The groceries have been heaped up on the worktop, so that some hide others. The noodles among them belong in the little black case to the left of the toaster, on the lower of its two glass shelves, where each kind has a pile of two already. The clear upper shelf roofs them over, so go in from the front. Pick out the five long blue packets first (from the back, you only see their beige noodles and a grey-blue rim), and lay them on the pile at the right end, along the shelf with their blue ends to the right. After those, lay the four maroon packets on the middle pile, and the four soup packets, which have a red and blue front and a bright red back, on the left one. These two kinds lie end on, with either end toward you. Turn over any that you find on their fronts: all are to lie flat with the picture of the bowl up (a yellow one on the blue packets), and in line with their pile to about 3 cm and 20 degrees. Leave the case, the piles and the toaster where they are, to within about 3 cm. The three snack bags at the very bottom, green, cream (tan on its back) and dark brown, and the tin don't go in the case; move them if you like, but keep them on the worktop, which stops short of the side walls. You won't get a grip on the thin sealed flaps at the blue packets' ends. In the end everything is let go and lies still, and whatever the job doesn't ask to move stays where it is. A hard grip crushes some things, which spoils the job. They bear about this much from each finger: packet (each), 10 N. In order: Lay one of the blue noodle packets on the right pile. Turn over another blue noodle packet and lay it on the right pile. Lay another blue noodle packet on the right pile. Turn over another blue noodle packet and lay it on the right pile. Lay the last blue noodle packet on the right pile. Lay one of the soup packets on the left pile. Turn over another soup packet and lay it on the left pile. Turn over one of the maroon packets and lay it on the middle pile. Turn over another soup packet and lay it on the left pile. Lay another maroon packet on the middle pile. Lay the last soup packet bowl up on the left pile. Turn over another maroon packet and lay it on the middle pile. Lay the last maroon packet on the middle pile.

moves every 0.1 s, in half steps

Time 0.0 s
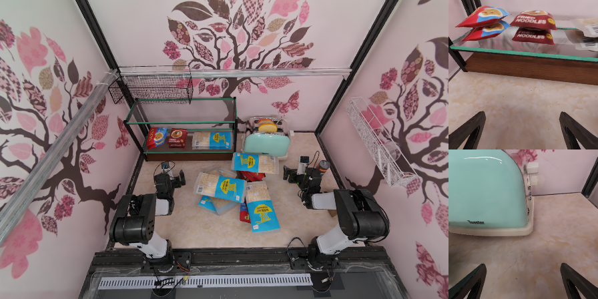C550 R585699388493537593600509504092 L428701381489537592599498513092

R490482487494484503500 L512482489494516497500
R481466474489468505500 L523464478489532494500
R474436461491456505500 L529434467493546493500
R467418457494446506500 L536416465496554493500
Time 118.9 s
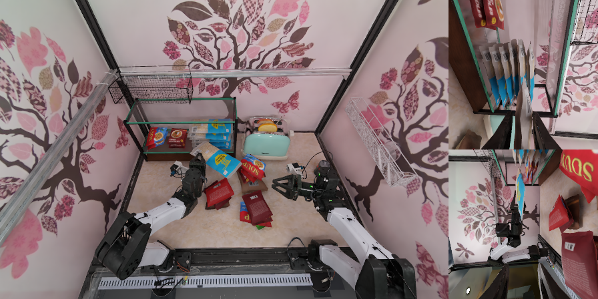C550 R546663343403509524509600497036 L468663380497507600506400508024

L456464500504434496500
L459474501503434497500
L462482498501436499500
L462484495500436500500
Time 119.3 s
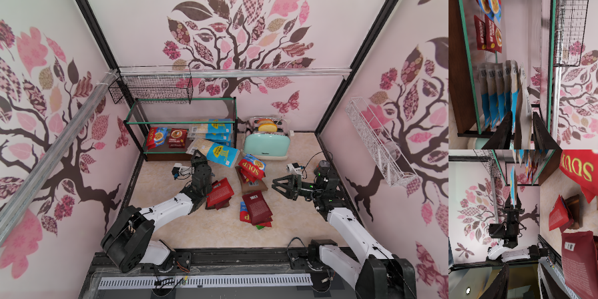C550 R546663343403509524509600497036 L465659380470505595503400506024

L463482494500436500500
L469480494500440500500
L473482492500442500500
L480486494500452500500
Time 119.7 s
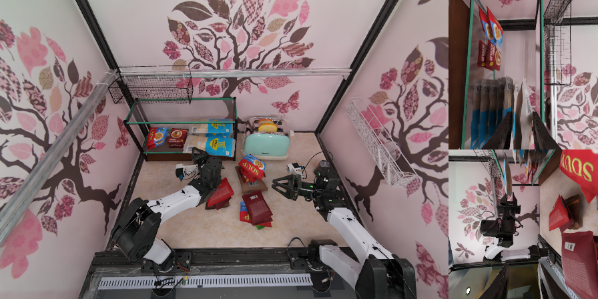C550 R546663343403509524509600497036 L462654380446504584500400505024

L486488497501458499500
L489496497500470500500
L490504498499480501500
L492510497496488504500
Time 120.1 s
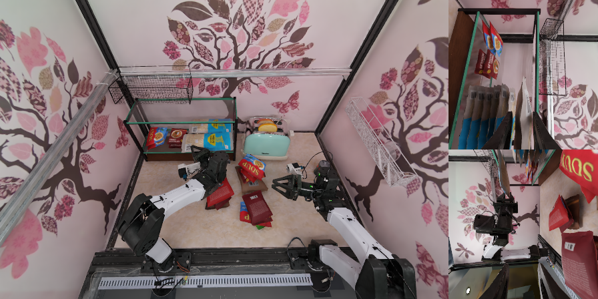C550 R546663343403509524509600497036 L461652379437504577497400503024

L494510500496492504500
L499508501496494504500
L499504501498494504500
L500504503498496504500
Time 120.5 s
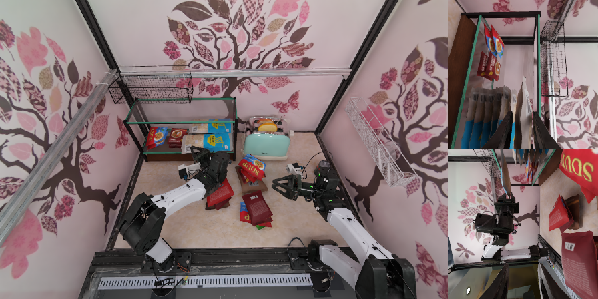C550 R546663343403509524509600497036 L461653379435504576498400504024

hold
hold
hold
hold
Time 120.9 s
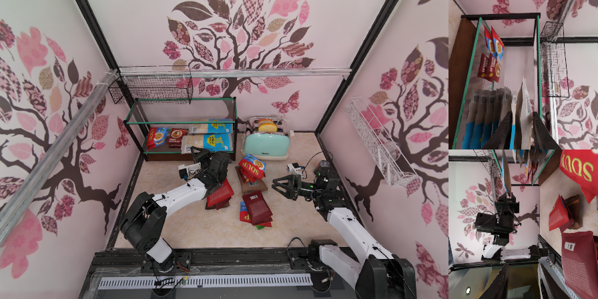C550 R546663343403509524509600497036 L461653379434504575499400504024

hold
hold
hold
hold
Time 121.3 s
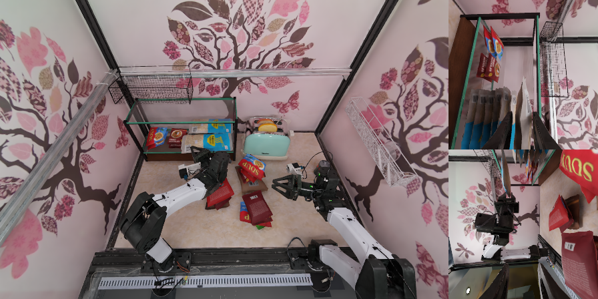C550 R546663343403509524509600497036 L461653379434504575499400504024

hold
L501502530496502498500
L503502561493504498500
L507504585489508500500
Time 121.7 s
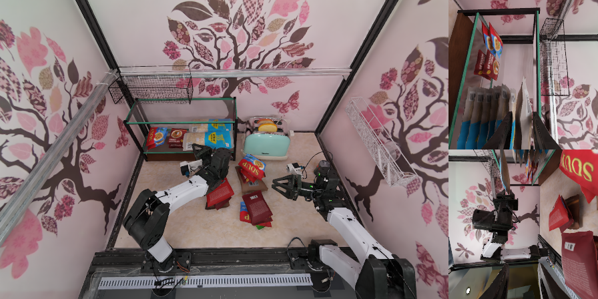C550 R546663343403509524509600497036 L462652384435504575498400504024

L500508569489508500500
L500508569489508500500
L503502575489508500500
L502498586490506498500
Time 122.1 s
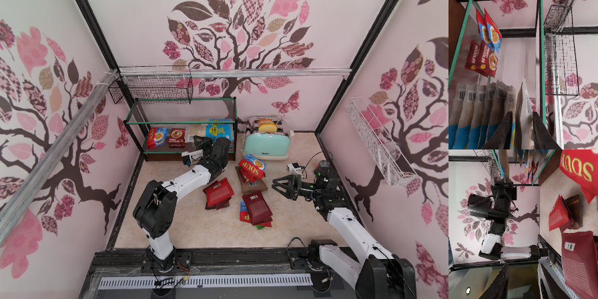C550 R546663343403509524509600497036 L462651396435507576497400507024

L499504559489504500500
L500512550489504500500
L503514544489504500500
L503512550493504498500
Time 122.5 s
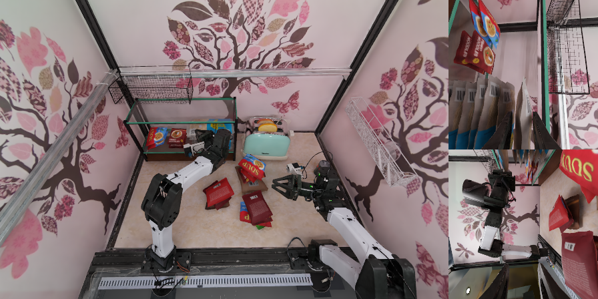C550 R546663343403509524509600497036 L463651405436510576497401510024

L498514544494504497500
L495514535494502497500
L498508530
L499504525
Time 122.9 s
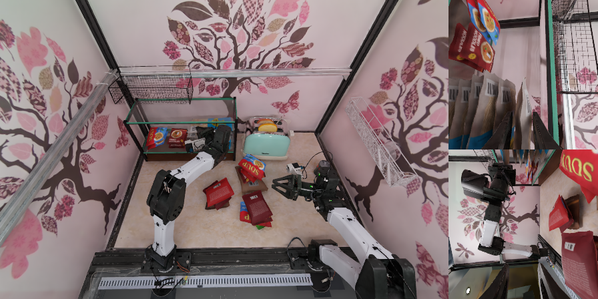C550 R546663343403509524509600497036 L464652410436511576497401512024

L500504523
L497506523499500496500
L495506524
L495508521
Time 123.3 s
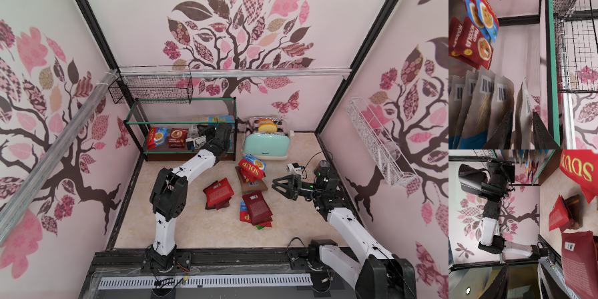C550 R546663343403509524509600497036 L464652413436512576496401512024

L494508514
L494508508
L494506506
L494504506
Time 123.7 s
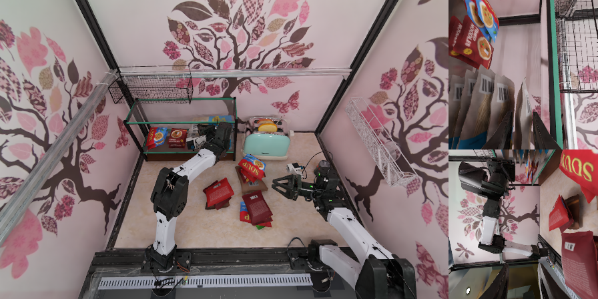C550 R546663343403509524509600497036 L464652414436512576496401513024

L494504506
L494504506
L496504504
L500504503
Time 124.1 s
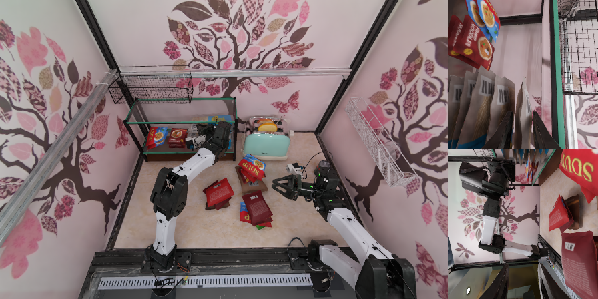C550 R546663343403509524509600497036 L463652414436513576495401513024

hold
hold
hold
hold
hold
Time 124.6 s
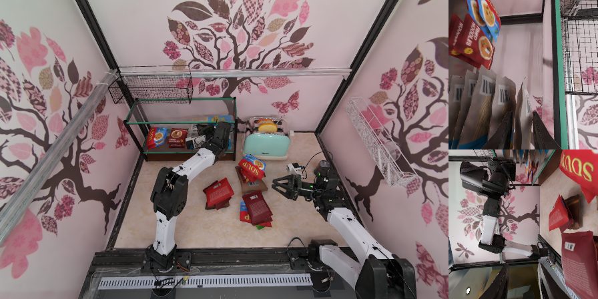C550 R546663343403509524509600497036 L464653415436513576495401513024

R508518526502512496511 L500508500500500500513
R514536550500526492511 L500520500500500500513
R516542557502530490506 L500524500500500500508
R518546560499532490500 L512516472501502499500
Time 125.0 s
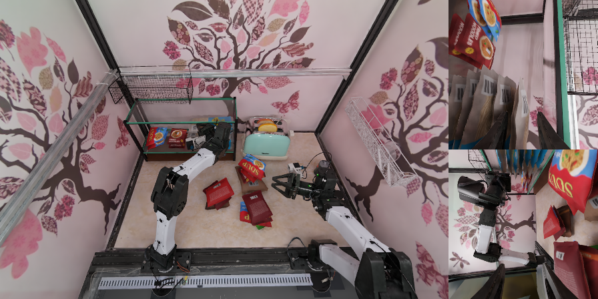C550 R547668348407513533512599495047 L464654415436513576494401513036

R521540560499534490500 L522514442501506499500
R521540563499534490500 L529508420499508499500
R524546568497538489500 L543492417502520493500
R527552574496540490500 L554490429502534490500
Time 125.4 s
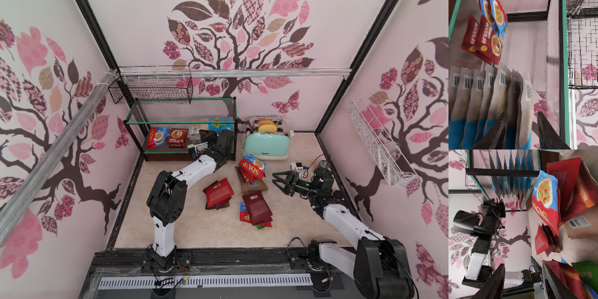C550 R551675357415519548517598491047 L469656406441514580493401513036

R521540557496532493500 L536502451499528493500
R516534551497528494500 L538514458494534494500
R512526550496526496500 L546520459490540496500
R506520538497518497500 L556526452487548498500
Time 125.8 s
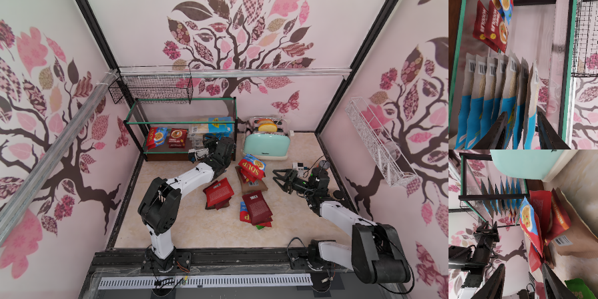C550 R554681365423524559519597484047 L474659400455519587491402516036

R504512524499512499500 L563518456487552498500
R501498513503506500500 L560518467487554501500
R498494507 L557522476486554503500
R496496504 L557528481484554504500
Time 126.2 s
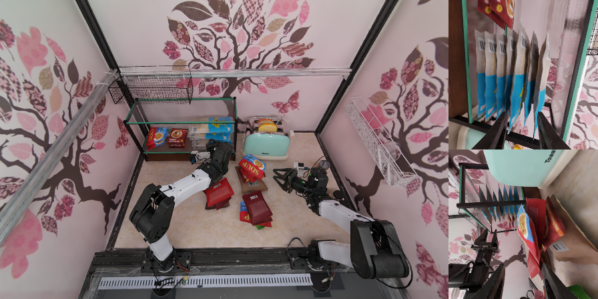C550 R555682367426525562519597483047 L482661396477525594493403524036

R494498503 L558530486484554504500
R494498503 L555532488484554507500
L554534487486554508500
L538528491487546510500
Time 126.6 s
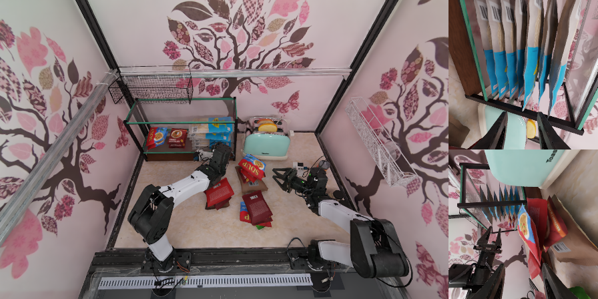C550 R554682367426524562518597484047 L491666396500532595500405532036

L527522494488538511500
L516514493496540551500
L510510490504548591500
L504508490510554620500
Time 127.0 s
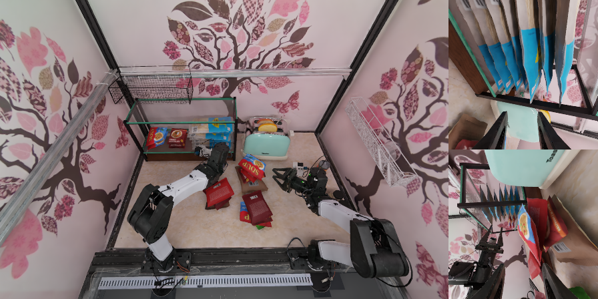C550 R554682367425524562518597484047 L494668397511535593527409532036

L499506490514556636500
L496506490517556645500
L495506491516558650500
L495506491518558652500
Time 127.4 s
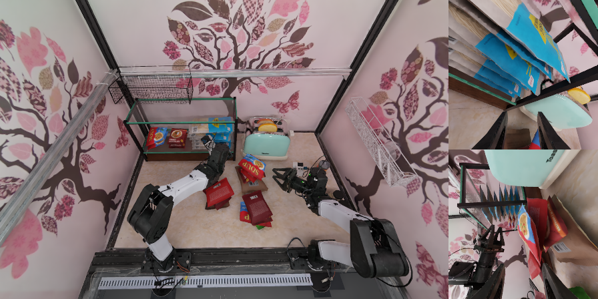C550 R554682367425524562518597484047 L495668396512536593583445511036

L495504491518558652500
L511512492513560612500
L533520491504562571500
L545528493495562538500
